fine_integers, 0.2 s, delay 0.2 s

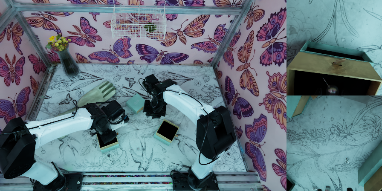R 282 -108 115, 0 19 -98, -14 -97 -18, 27. L 196 95 72, 4 -5 -100, -84 -54 -1, 23. Camera -93 -48 851, 56 -3 -83, -1 -100 3
28208,-10776,11535,-29470,2067,213,2658,19630,9491,7215,27332,-14987,922,2348

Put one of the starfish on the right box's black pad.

29937,-7742,10159,-30131,5659,199,2652,19695,9461,10077,27121,-15096,1135,2369
